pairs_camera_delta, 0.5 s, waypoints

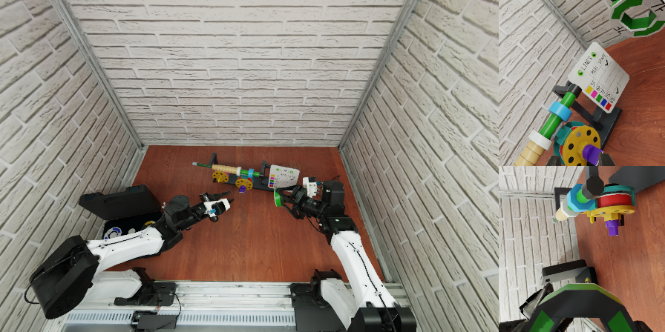R 115 110 749, -77 -21 60, 31 69 65, 66. L -75 112 757, 81 -38 44, 39 92 6, 25. Camera 881, 0 -63 -78

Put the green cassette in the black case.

R: position x=-83 y=-36 z=-64 rotation rx=+11.0 ry=-23.6 rz=+10.0 grip=-7 | L: position x=-11 y=-9 z=-48 rotation rx=-13.0 ry=+21.8 rz=+2.9 grip=+1
